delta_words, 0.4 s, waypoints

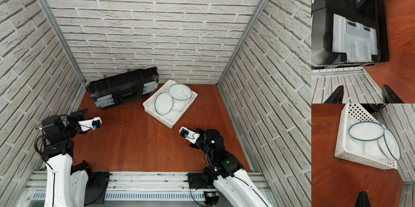R 205 655 335, -31 46 83, 45 -70 56, 0. L -332 593 382, 19 35 92, 15 91 -38, 54. Camera 816, 2 79 62, 100 -3 0

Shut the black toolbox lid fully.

R right 0 tipaway 0 L right 141 down 36 away 56 tipaway 19 cw 4 tipleft 7 open 1
